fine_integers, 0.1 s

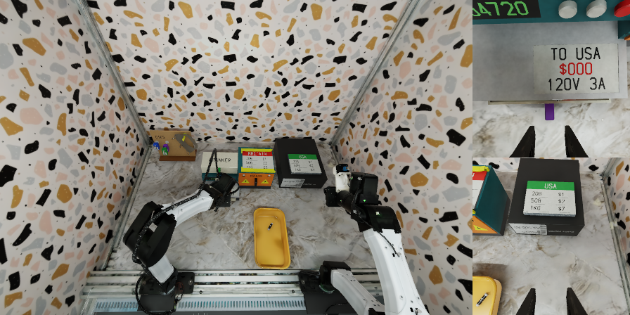R 269 -314 252, 71 0 -70, 0 -100 1, 30. L 326 116 69, 44 -1 -90, -3 -100 0, 29. Camera -100 59 905, 63 -2 -78, -1 -100 2
26880,-31417,25216,28935,43,12079,3022,32584,11645,6878,30514,-492,7152,2900

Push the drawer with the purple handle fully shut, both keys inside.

26881,-31418,25218,28925,54,12089,3012,31302,11912,7649,30646,-325,6699,3042
